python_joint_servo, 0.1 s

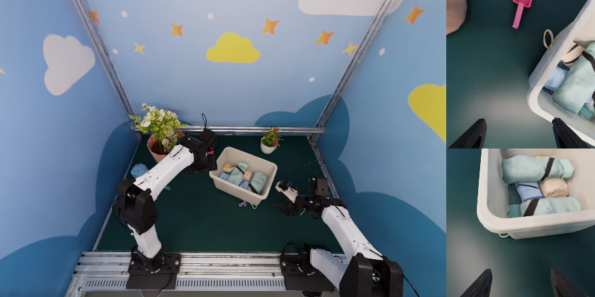R joints -5 58 33 -37 -43 -52, 230 -213 124, 41 64 -65, 84 -54 -1, 60. L joints -31 100 96 -68 -5 -39, 342 119 195, 31 -7 -95, 14 -98 11, 73. Camera -140 40 882, 66 -1 -75, 1 -100 1
right.servo_j([-0.096, 1.019, 0.574, -0.640, -0.742, -0.916])
right.gripper.move(0.060)
left.servo_j([-0.532, 1.750, 1.675, -1.180, -0.095, -0.680])
left.gripper.move(0.073)

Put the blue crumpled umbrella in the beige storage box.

left.servo_j([-0.437, 1.654, 1.520, -1.062, -0.158, -0.723])
left.gripper.move(0.074)
